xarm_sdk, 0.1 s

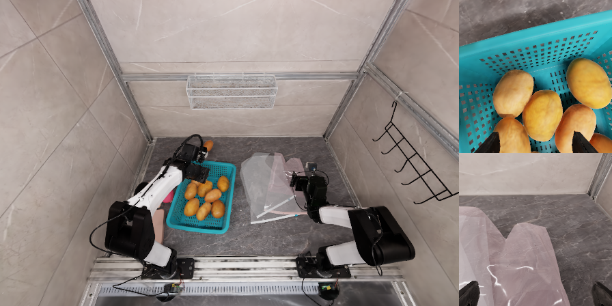R 374 -300 122, 94 -13 -32, -13 -99 5, 92. L 360 196 155, 46 -17 -87, -37 -93 -1, 59. Camera -128 60 879, 65 0 -76, -1 -100 -1
right.set_servo_cartesian([373.7, -300.1, 122.2, 172.0, -71.2, 0.4])
right.set_gripper_position(850)
left.set_servo_cartesian([359.8, 195.8, 154.5, -179.0, -29.5, -22.0])
left.set_gripper_position(544)

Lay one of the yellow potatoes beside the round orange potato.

right.set_servo_cartesian([373.7, -300.1, 122.4, 172.0, -71.2, 0.4])
left.set_servo_cartesian([321.2, 197.2, 160.8, -179.3, -27.7, -23.3])
left.set_gripper_position(542)
